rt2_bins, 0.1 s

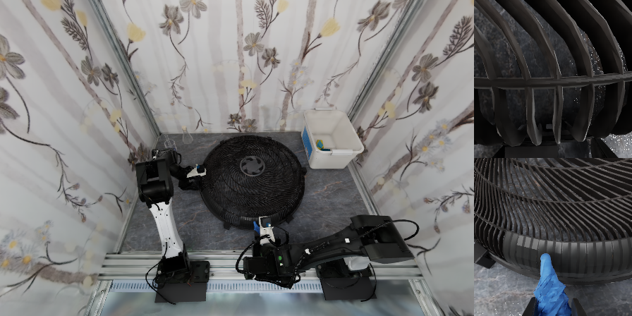R 115 7 89, 80 18 -58, 14 -98 -12, 26. L 395 295 16, -3 -57 -82, -100 -4 6, 60. Camera -127 88 870, 62 0 -78, -3 -100 -2

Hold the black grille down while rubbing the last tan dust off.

0 128 128 136 125 135 124 255 126 133 131 128 130 127 94
